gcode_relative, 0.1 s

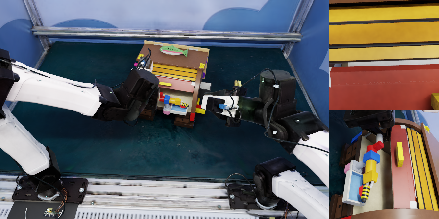R 184 -138 203, 55 77 -33, 65 -14 75, 27. L 288 42 145, 89 -17 -43, -21 -98 -5, 0. Camera -296 -34 686, 67 3 -74, 4 -100 0

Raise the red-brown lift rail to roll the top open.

T1 G91 G1 X0.0 Y0.0 Z0.0 A0.0 B0.0 C0.0 S28.1
T2 G91 G1 X2.6 Y-1.1 Z2.8 A0.1 B0.5 C0.1 S0.0
